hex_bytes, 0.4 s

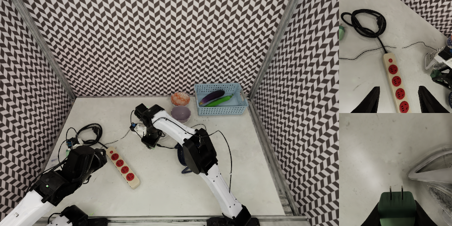R -99 811 468, -13 99 1, 41 5 91, 40. L -305 693 344, -1 66 75, 84 -40 36, 57. Camera 875, -1 77 64, 100 1 0

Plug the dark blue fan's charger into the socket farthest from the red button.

84873E74A9258229FFFFF660A286ED647749743751
